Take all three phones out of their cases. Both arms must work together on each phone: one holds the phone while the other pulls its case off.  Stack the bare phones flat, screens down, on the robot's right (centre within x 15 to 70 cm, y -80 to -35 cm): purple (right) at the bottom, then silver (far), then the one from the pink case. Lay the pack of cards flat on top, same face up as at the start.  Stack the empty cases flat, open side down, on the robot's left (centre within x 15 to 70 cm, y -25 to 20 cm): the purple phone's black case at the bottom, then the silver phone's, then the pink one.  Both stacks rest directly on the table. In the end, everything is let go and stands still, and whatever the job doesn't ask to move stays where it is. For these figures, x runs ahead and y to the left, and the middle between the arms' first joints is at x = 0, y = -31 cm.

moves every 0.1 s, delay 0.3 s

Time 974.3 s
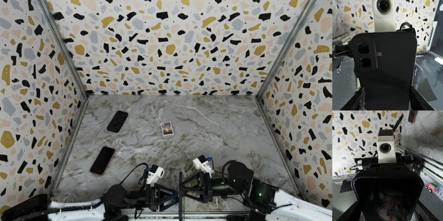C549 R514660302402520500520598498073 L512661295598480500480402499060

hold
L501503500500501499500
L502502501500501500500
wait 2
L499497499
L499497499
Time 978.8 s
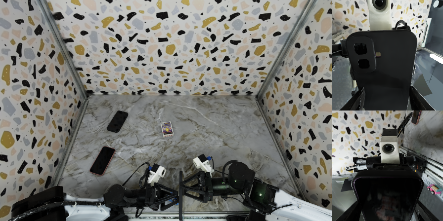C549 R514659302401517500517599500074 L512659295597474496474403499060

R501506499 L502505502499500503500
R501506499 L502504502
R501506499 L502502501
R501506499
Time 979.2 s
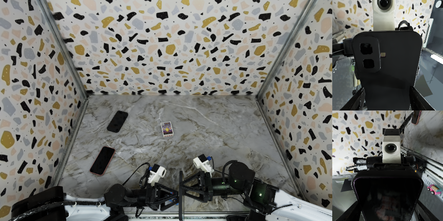C549 R514659302401517501517599500074 L512660295597476497476403500060

R501506500 L501498500
R501505500 L500497500
R501504500 L500497500
R500504500 L500497500
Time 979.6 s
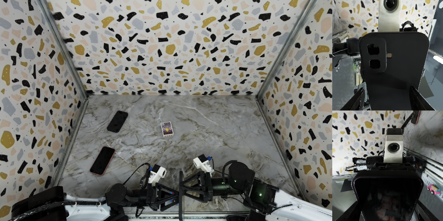C549 R514659302402518501518598500074 L513662295598479496479402501060

R500503500 L500496500
L500496500
L500496500
L500497500
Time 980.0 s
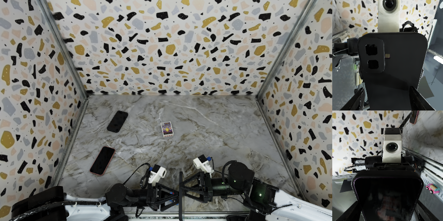C549 R514660302402519500519598499074 L513662295598479497479402501060

hold
hold
hold
R503499500
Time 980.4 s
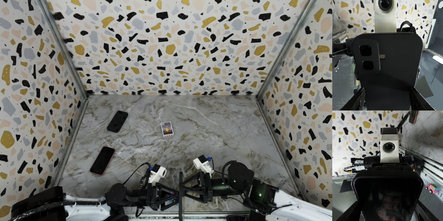C549 R514660302402519500519598499074 L513661295598478496478402501060

R506498500
R509498500
R511496499
R508497498
R505499497
R502501497
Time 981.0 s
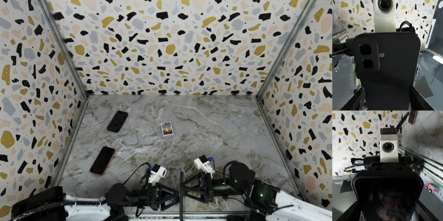C549 R515660302402519501519598498074 L513661295598478496478402501060

R502500497
R502499498
R502499498
R502499498
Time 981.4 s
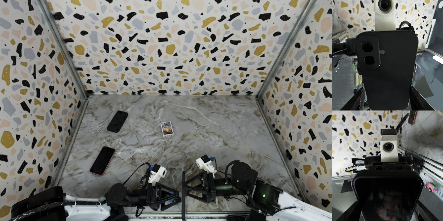C549 R516660302402519501519598498074 L513661295598478496478402501060

R501498499
hold
hold
hold
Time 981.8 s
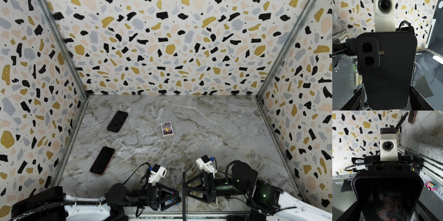C549 R517660301402519500519598498074 L513661295598478496478402501060

R499496500 L499496500
R499492500500500501490 L499492500500500501500
R498488500500500502490 L498489500500500502500
R498484500500500503490 L499493501499499505500
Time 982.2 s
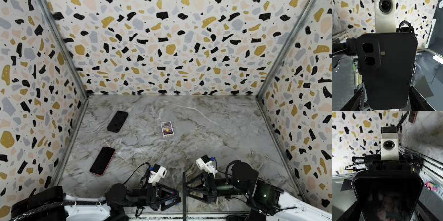C549 R517660301402519500519598499074 L513661295597478496478402500060

R497480500500500504490 L501501502497500508500
R497476500500500505490 L503507502496500511500
R496473500500500506490 L503508503496500511500
R496472500500500506490 L502506502496500510500
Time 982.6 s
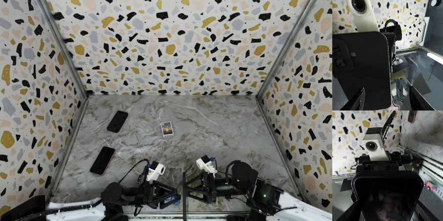C549 R517660301402519500519598498074 L511653295596473496473404497060

R496471500500500506490 L502505502497500509500
R495471500500500506490 L502504501497500509500
R495471500500500506490 L501502501497500509500
R495472500500500506490 L500501501498500508500
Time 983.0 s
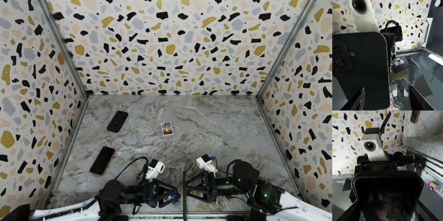C549 R517657301402518500518598498074 L511650295597477496477403498060

R496475500501500505490 L500505501498500507500
R497477500501500505490 L501509501497500507500
R497480500501500505490 L502511501497500506500
R497482500501500504490 L502509501498500505500
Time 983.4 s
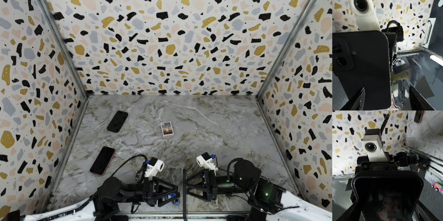C549 R516654302401516500516599498074 L510647295598480497480402498060

R497482500501500504490 L501506500499500503500
R497482500501500504490 L501504500
R498485500501500504490 L500503500
R499490499
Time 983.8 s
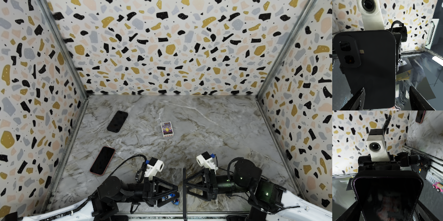C549 R516653302401515500515599498074 L511648295598483497483401499060

R499494500
R499496500
R500497501
R500498501
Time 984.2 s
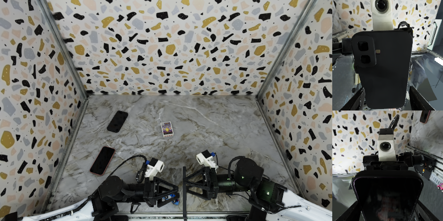C549 R516649302401512500512599498074 L511650295599485497485401500060

hold
hold
hold
L501501500500500498500
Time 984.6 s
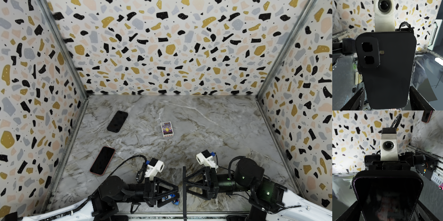C549 R515648301401511500511599498074 L511650295599485497485401500060

L502502500500500497500
L502503499500499495500
L503507499500499495500
L503512499499499496500
L502513500498498496500
L501511500498498495500
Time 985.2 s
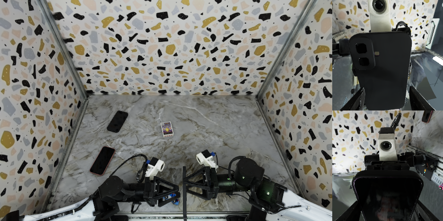C549 R515648301401511500511599499074 L511648295598482497482402499060

L500509499499498494500
L499507500499498495500
L498505500499498496500
L496504500498498497500
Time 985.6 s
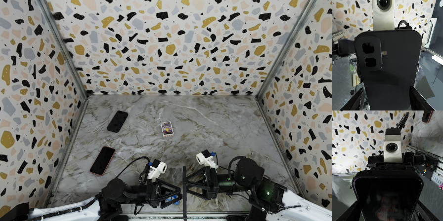C549 R515648301401511500511599499074 L513651295598480497480402499060

L496505500
L497508500
L497509500
L498508500
